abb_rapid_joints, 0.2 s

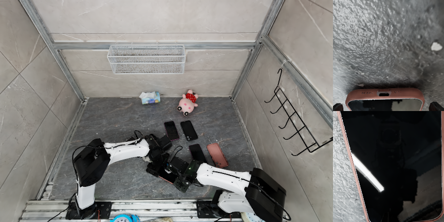R joints 57 72 33 -42 1 4, 117 -136 24, 10 13 -99, 79 -61 0, 0. L joints -56 113 78 -49 12 -116, 190 -31 26, -12 -19 -97, 86 -50 -1, 86. Camera -117 -57 888, 64 -1 -77, -1 -100 0
T_ROB_R: MoveAbsJ [56.8,71.7,33.0,-42.1,1.2,3.8], vmax, fine, tool0;
T_ROB_R: g_MoveTo 0.0;
T_ROB_L: MoveAbsJ [-55.7,113.2,77.7,-48.6,12.1,-115.8], vmax, fine, tool0;
T_ROB_L: g_MoveTo 86.0;

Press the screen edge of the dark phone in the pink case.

T_ROB_R: MoveAbsJ [56.8,73.0,31.2,-45.0,1.9,4.2], vmax, fine, tool0;
T_ROB_L: MoveAbsJ [-55.7,113.8,77.7,-48.6,12.1,-115.9], vmax, fine, tool0;
T_ROB_L: g_MoveTo 86.5;
